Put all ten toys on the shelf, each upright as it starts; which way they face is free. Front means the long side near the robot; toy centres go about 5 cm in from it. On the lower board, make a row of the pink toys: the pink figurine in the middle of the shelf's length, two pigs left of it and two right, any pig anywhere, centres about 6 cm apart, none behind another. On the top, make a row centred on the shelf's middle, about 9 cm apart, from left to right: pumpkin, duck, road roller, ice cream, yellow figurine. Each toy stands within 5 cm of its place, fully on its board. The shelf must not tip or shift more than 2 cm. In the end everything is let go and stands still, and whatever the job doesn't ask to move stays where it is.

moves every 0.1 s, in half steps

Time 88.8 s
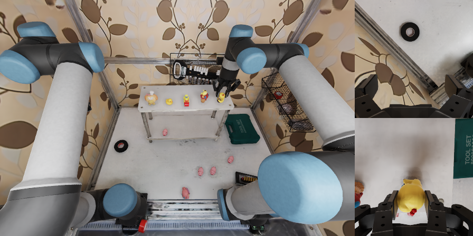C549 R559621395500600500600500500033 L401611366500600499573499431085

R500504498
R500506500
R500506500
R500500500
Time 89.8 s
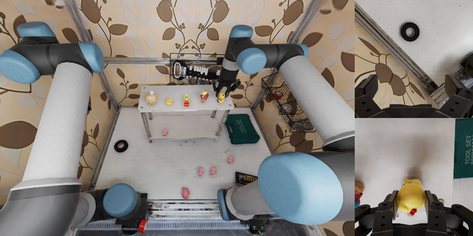C549 R559622395500600500600500500033 L401611366500600499573499431085

R500502500500500500531
R500500500500500500531
R500494500500500500531
R500486500500500500523
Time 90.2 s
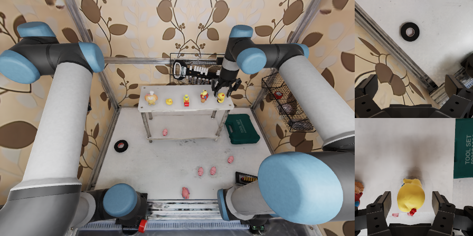C549 R559621395500600500600500500058 L401611366500600499573499431085

R498470486504500501511
R495456472508498501500
R490440445514496502500
R487432427520496501500
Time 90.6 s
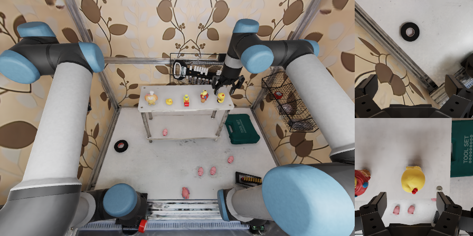C549 R558613389500600506600500501064 L401611366500600499573499431085

R487428413522496500500
R487430411522494500500
R487434411522494500500
R486434409523494502500
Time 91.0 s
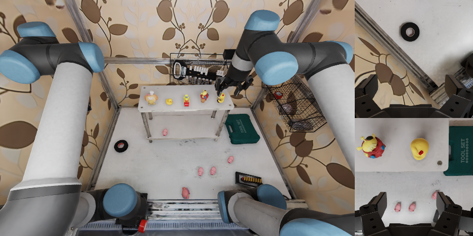C549 R555601373499598520600500504064 L401611366500600499573499431085

R488440417520496501500
R489446425518496501500
R494470454512498500500
R498486478506498501500
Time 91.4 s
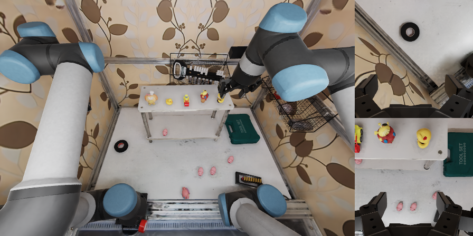C549 R554593362498596529600500506064 L401611366500600499573499431085

hold
hold
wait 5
R499506504
R494526513498506500500
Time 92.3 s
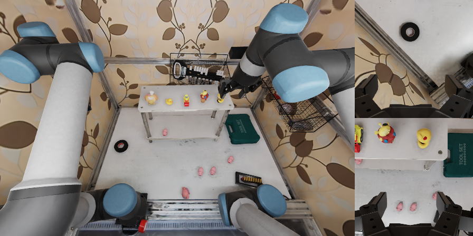C549 R554594362498595530600500506064 L401611366500600499573499431085

R490554526498512498500
R484586535497518496500
R479614540497522496500
R474640539497528496500
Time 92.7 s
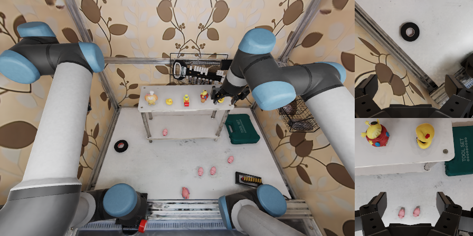C549 R551610368503596528600499494064 L401611366500600499573499431085

R471662531497532494500
R469680518499534494500
R470692501501536494500
R475700482505538493500
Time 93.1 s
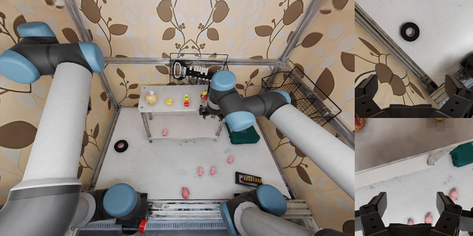C549 R545643370512596527596495472064 L401611366500600499573499431085

R481700463507538491500
R492694443510538490500
R504684426513536492500
R515668412515534493500
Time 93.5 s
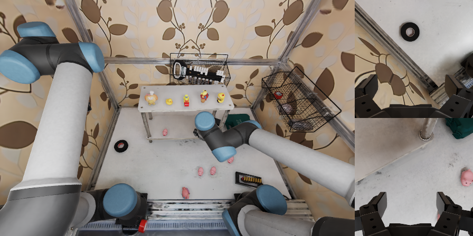C549 R544678360524593529586493450064 L401611366500600499573499431085

R526648406515532495500
R536626404515528495500
R541604410515526495500
R543582420513520496500
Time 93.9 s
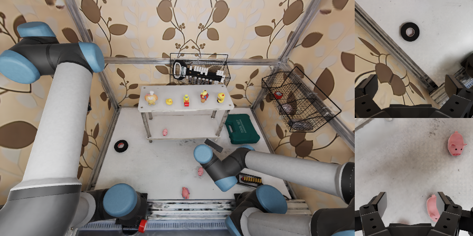C549 R551701343532589533576497435064 L401611366500600499573499431085

R539562432514518498500
R532542450510512498500
R521524468506508499500
R510510486
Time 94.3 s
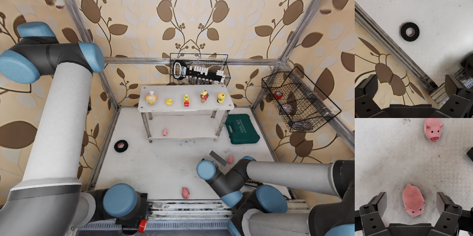C549 R556708334535587535571500429064 L401611366500600499573499431085

R504504497
hold
hold
hold
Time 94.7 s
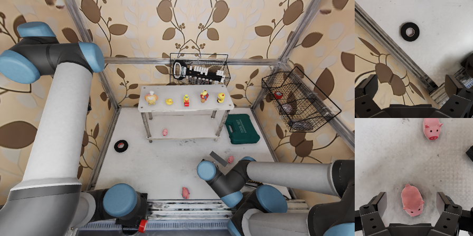C549 R556708334535587535571500429064 L401611366500600499573499431085

hold
R500506500
R500510500
R500510500
R502510502
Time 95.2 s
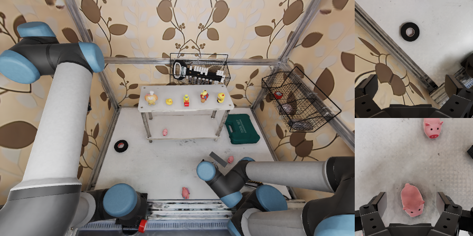C549 R556710334535587535571500429064 L401611366500600499573499431085

R502510502
R502510502
R500508502
R500508502
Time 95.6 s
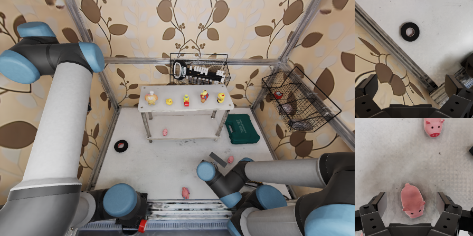C549 R556712334535587535571500429064 L401611366500600499573499431085

R502506502
R502506502
R502506502
R502506502
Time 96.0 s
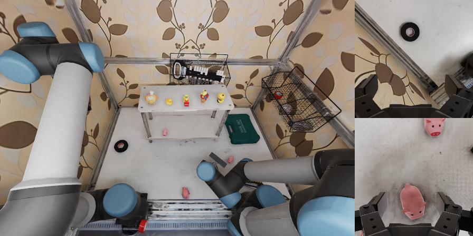C549 R557713335535587535571500429064 L401611366500600499573499431085

R502506502
hold
R500504500
R500504500
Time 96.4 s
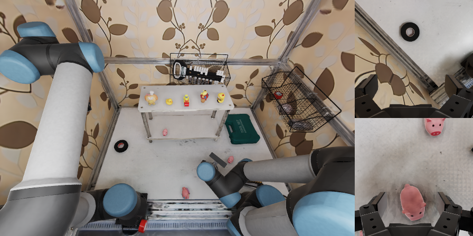C549 R557713335535587535571500429064 L401611366500600499573499431085

R502506502
R502506502
R502506502
R500506500
